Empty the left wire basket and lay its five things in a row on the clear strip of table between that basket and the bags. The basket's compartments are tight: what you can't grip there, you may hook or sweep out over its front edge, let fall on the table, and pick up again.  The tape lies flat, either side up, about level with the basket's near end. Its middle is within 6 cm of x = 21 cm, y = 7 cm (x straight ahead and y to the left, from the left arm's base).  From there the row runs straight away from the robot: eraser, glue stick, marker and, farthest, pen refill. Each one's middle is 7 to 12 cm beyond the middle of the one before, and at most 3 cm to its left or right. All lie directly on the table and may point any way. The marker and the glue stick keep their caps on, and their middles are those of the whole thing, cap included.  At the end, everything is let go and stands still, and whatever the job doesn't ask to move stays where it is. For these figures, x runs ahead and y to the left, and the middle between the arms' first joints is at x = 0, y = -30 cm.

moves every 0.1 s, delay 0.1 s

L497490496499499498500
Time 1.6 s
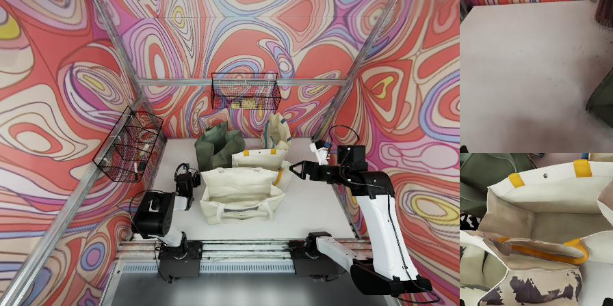C551 R568639342444561556582551526093 L438706379481543588598510516093

L494480492498499496500
L488458484498497493500
L484443480497495490500
L486438477494492489500
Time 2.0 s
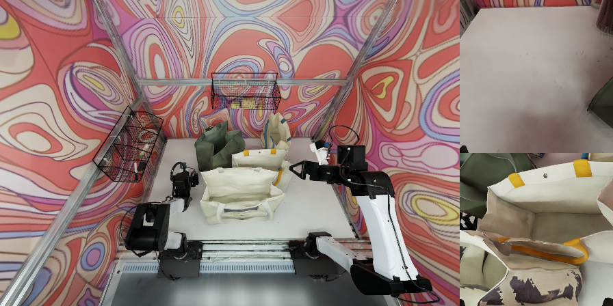C551 R568639342444561556582551526093 L436697376480543588598507519093

L491444473489491490500
L495455469483488491500
L495460466481485493500
L493458464481483495500
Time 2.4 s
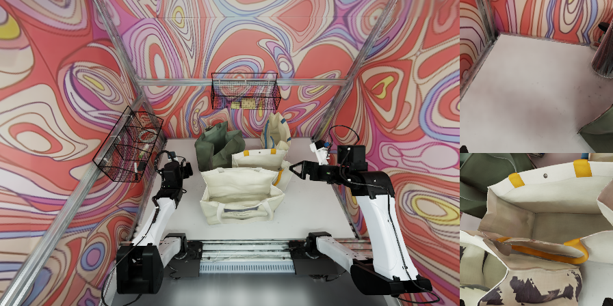C551 R568639342444561556582551526093 L433671372477544587596498527093

L492454463482481496500
L485452461483479496500
L480453461484477497500
L472457459484475497500
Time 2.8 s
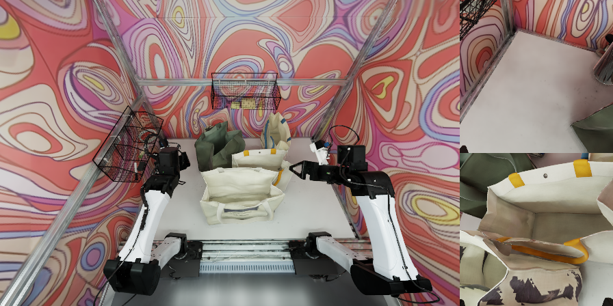C551 R568639342444561556582551526093 L432649366468553578591495540093

L469459458484474497500
L471467461486476497500
L474476464487479498500
L480495470488485500500
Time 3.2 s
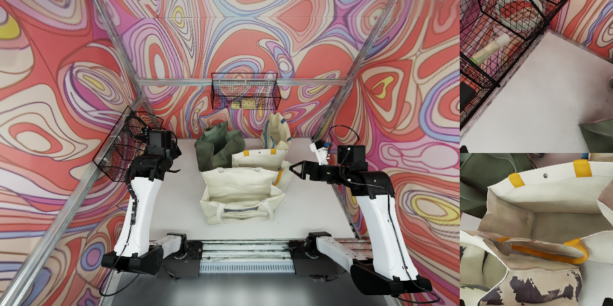C551 R568639342444561556582551526093 L426631359456560567581494558093

L486504477490491501500
L491508483493494501500
L493504488496496501500
L494501491498496501500
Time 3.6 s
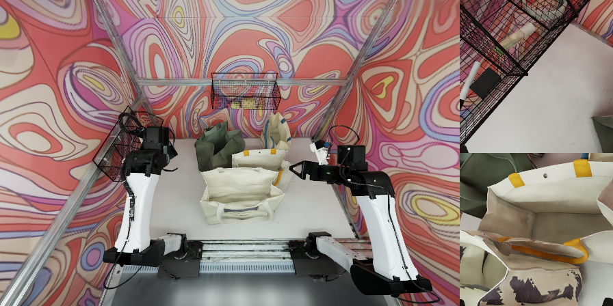C551 R568639342444561556582551526093 L424631354453566559577498564093

L494500492498496502500
L495499494499497502500
L496498496
L498497498
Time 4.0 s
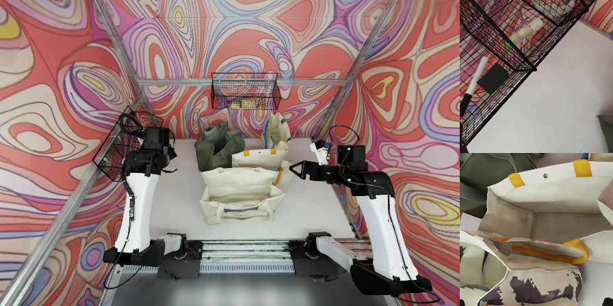C551 R568639342444561556582551526093 L423632353450567556575501566093

L499497499
L499497500
L500498500
hold
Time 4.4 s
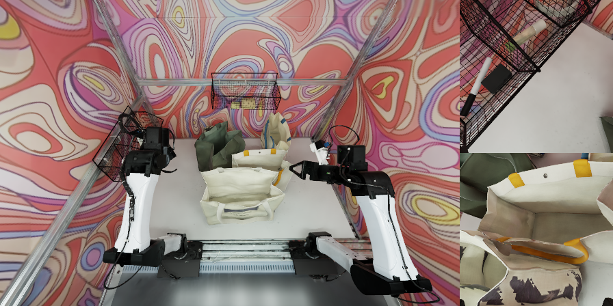C551 R568639342444561556582551526093 L422631352449566555574501567093

hold
hold
L496500501499503499486
L492502502497506499486
L485505505494513498461
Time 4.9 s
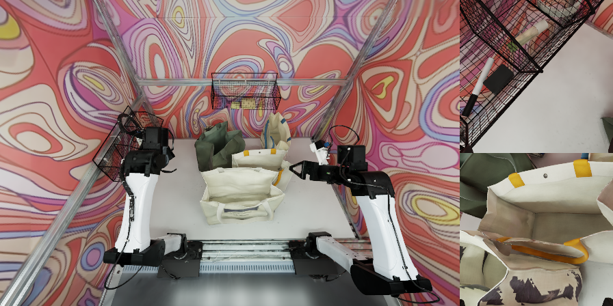C551 R568639342444561556582551526093 L421631352449567554574502568083

L483507509491520498468
L482508512489526497472
L485510517488530497488
L487513520487532496494
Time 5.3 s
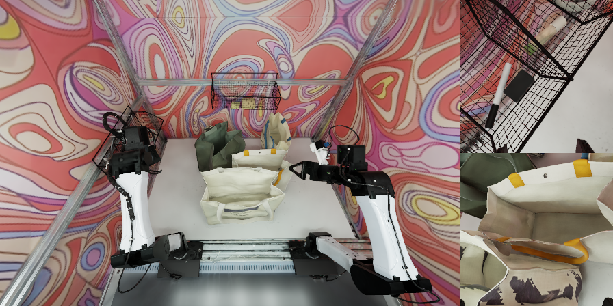C551 R568639342444561556582551526093 L410633351454572552579506561040

L489517520486533496500
L490518517486533496500
L491519514486533496500
L492522513486532496500
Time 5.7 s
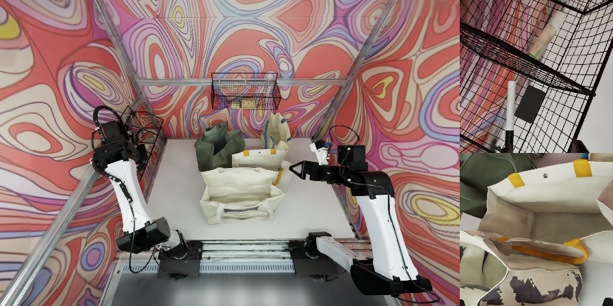C551 R568639342444561556582551526093 L401636355468580550591511541037

L493524512486530496500
L499521509489524496500
L503520507491521496500
L505518505492518496500
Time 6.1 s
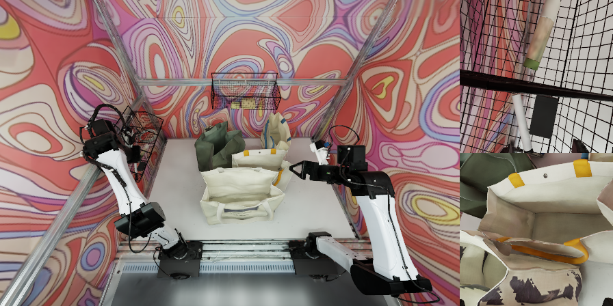C551 R568639342444561556582551526093 L396642358479587545597514519037

L503517506493516496500
L501517507494514496500
L502517506494512496500
L503515505495510496500
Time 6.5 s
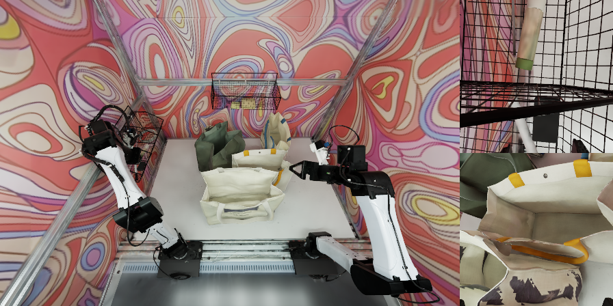C551 R568639342444561556582551526093 L394645358484590541599515506037

L503513505496510496500
L503513505496509496500
L502513505497508496500
L504511505498506495500
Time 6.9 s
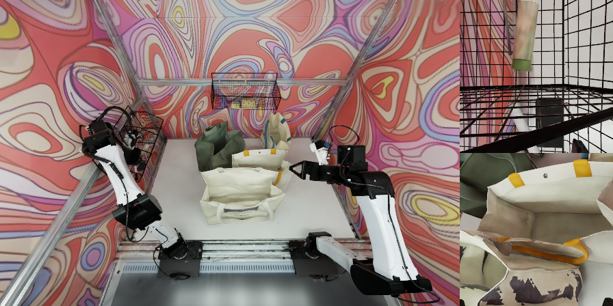C551 R568639342444561556582551526093 L393648359486592538599515499037

L505508504498505495500
L505507504499504495500
L506507504499504495500
L506507504499503495500
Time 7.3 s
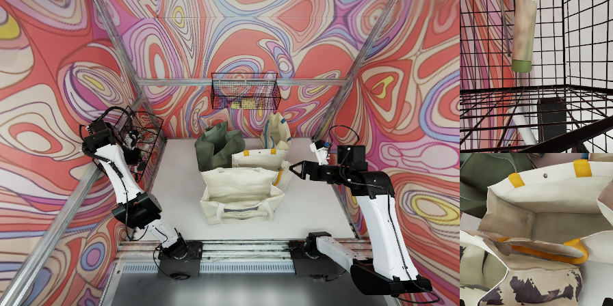C551 R568639342444561556582551526093 L393648359487592537599516497037

L506507504499503495500
L505506504500503495500
L504504503500502497500
L503501501
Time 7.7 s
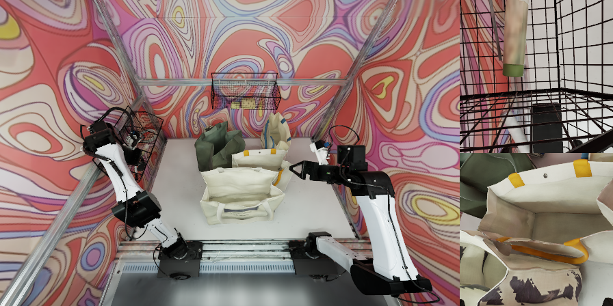C551 R568639342444561556582551526093 L394650360491593536599512494037

hold
hold
hold
hold
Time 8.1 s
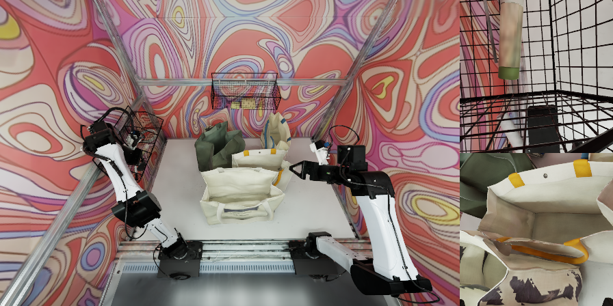C551 R568639342444561556582551526093 L394650360492593537599511494037

L501506499
L501513499
L501517499
L499511500
L499503500504500502500
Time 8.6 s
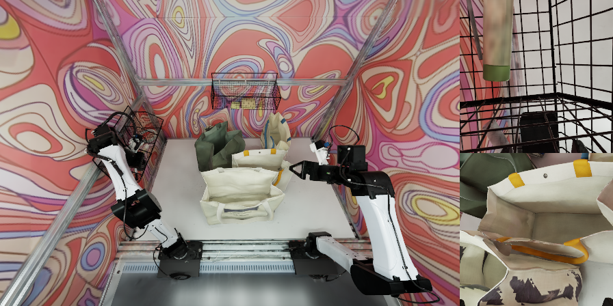C551 R568639342444561556582551526093 L394656360494594534599509494037

L501502499
L502502498
L503500498
L504500497500500500495
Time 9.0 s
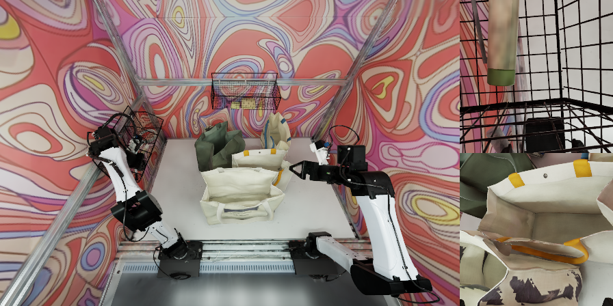C551 R568639342444561556582551526093 L394657360492593536599511494037

L504500497500500499495
L503500497500500500492
L503500496500500500492
L502499497500499500492
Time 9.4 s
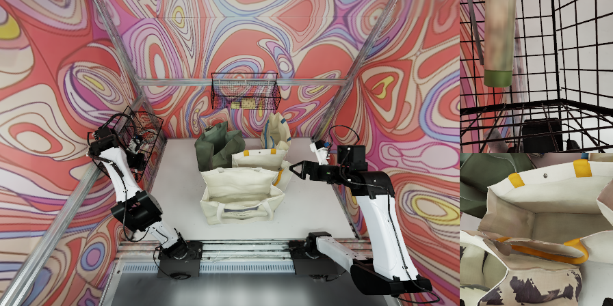C551 R568639342444561556582551526093 L394657360493593536599510493028

L501498498500499501492
L500498499500499501492
L500498499500499501495
L499498498500499501495
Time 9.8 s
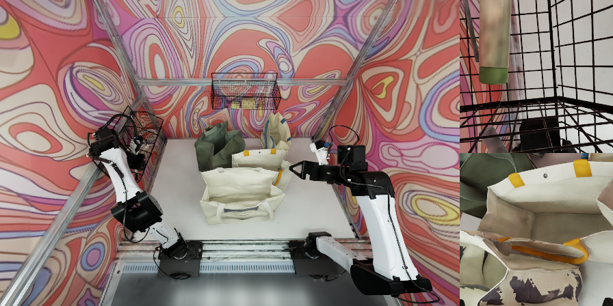C551 R568639342444561556582551526093 L394658360493593536599510493024

L499496498500499501506
L499494498
L500489499
L499483499
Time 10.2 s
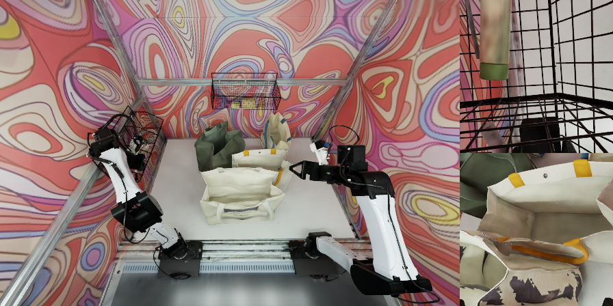C551 R568639342444561556582551526093 L395657359493593536599510494024

L499480500
L498483500
L498496501
L497504502497500498500
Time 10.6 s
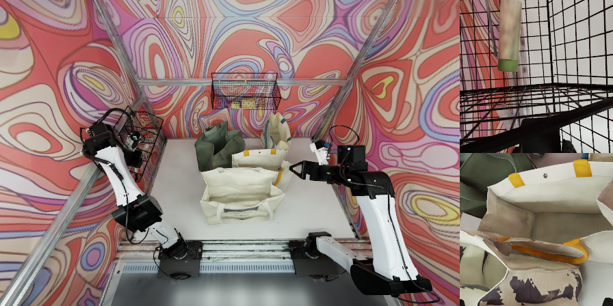C551 R568639342444561556582551526093 L395649358490591539599513494024

L497508502497500498500
L496507503
L496507504
L496507504
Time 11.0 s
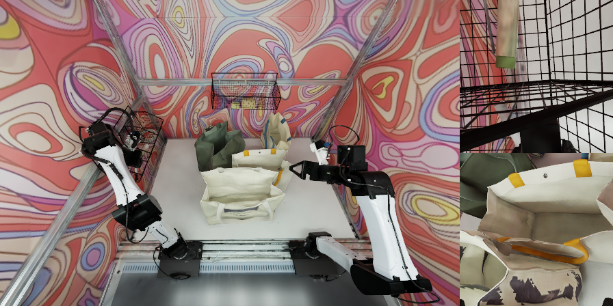C551 R568639342444561556582551526093 L396649358491592538599512494024

L496506504
L497503503
L498500502
L498498501
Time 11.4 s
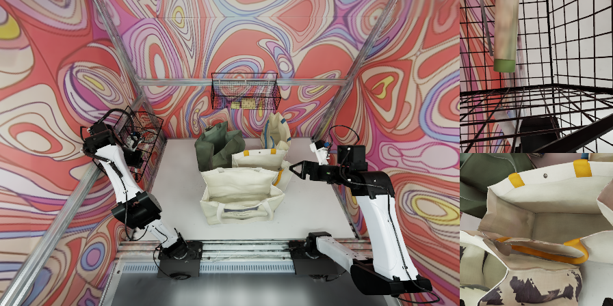C551 R568639342444561556582551526093 L395651359492593536599511494024

L499497500
L499498500
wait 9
L502492500503500500500
L505486499505500500500
L512474498509499499500
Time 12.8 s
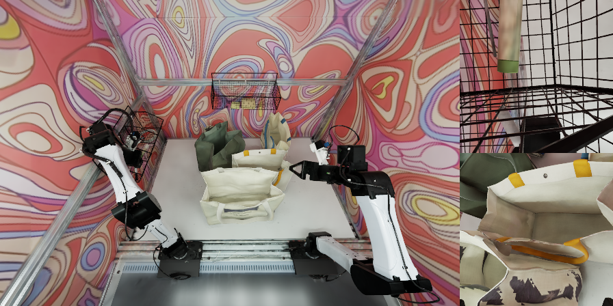C551 R568639342444561556582551526093 L394650359491593537599511494024

L520466496512498498500
L532462494514497497500
L541462492514496495500
L549474494511496493500
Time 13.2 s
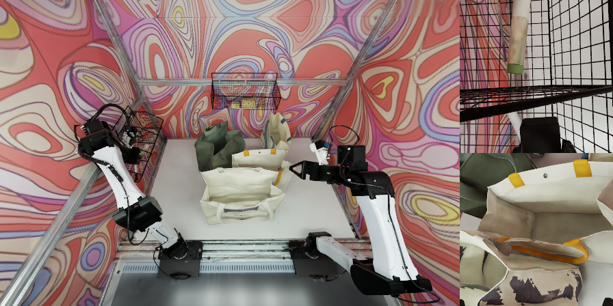C551 R568639342444561556582551526093 L397641358489588546599514498023

L553488497508496491500
L543500499504496491500
L537511501503494492500
L533517503503492493500
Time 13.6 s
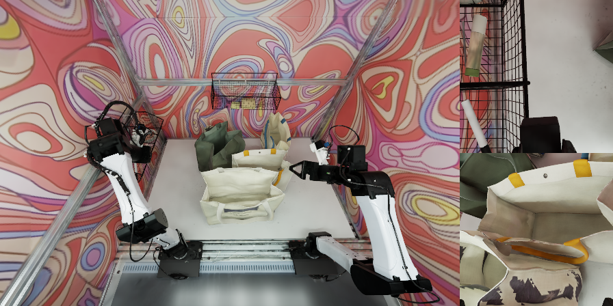C551 R568639342444561556582551526093 L413636356493585553600508500023

L530518502503492494500
L528518504504491495500
L524521505505490496500
L521523505503491497500
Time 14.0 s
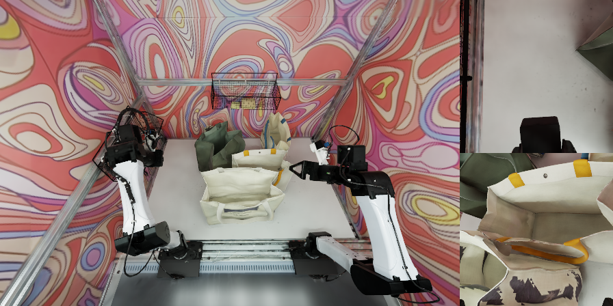C551 R568639342444561556582551526093 L424643356496585552600502504023

L512528503502493498500
L504532503502494499500
L501538500500496499500
L501539499500498499500
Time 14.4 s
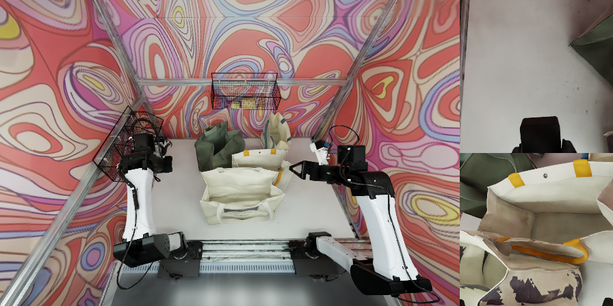C551 R568639342444561556582551526093 L429655355496586550600500508023

L500538500500499500500
L500540498500500500500
L500526500
L500527500501500501500
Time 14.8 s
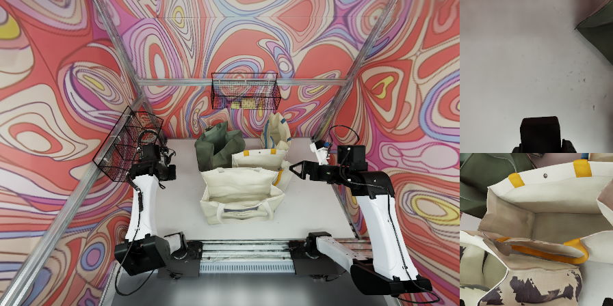C551 R568639342444561556582551526093 L429669353497589546600499509023

L498529500501500501500
L499540496499501501500
L499530497
L499529498500501501500
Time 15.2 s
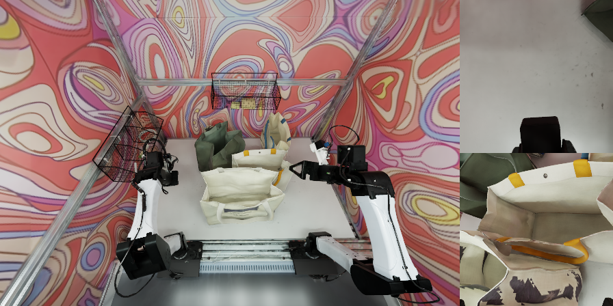C551 R568639342444561556582551526093 L429680351498590543600498509023

L498531499501501501500
L498541496499501501500
L499531496
L499530498500502501500
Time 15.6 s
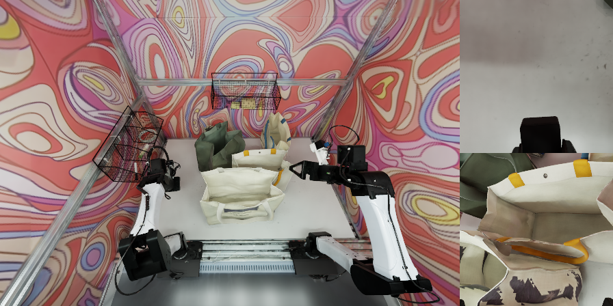C551 R568639342444561556582551526093 L429691350498591541600499508023

L498533499500502501500
L499543495497502500500
L500534496497502500500
L500532498
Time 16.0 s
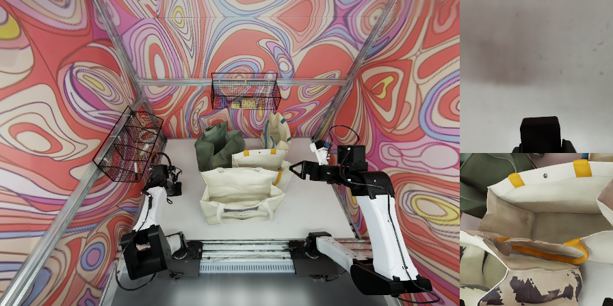C551 R568639342444561556582551526093 L429701348498592538600499508023

L500531499499501500500
L500534497
L501531496497501500500
L501525498
